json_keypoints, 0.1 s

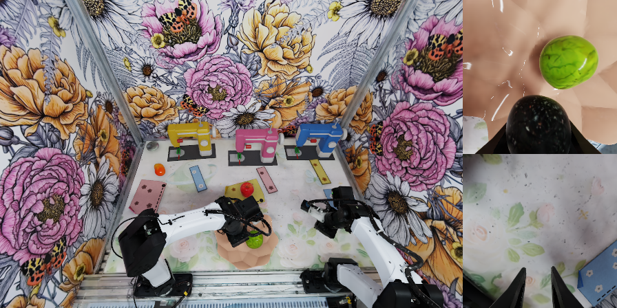R 188 -288 89, 27 15 -95, 81 -57 14, 33. L 153 39 84, 7 -13 -99, -90 -44 -1, 58. Camera -136 68 912, 64 -2 -76, -2 -100 0
{"right": {"points": [155.7, -306.6, 202.7, 167.0, -273.4, 85.0, 209.5, -303.6, 92.3]}, "left": {"points": [144.8, 54.5, 202.4, 118.0, 21.9, 83.6, 188.1, 55.7, 84.0]}}

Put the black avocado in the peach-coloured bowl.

{"right": {"points": [160.0, -345.5, 201.7, 179.1, -309.6, 85.9, 222.0, -336.5, 96.1]}, "left": {"points": [144.1, 54.4, 164.1, 121.0, 20.1, 45.7, 186.0, 53.1, 45.9]}}
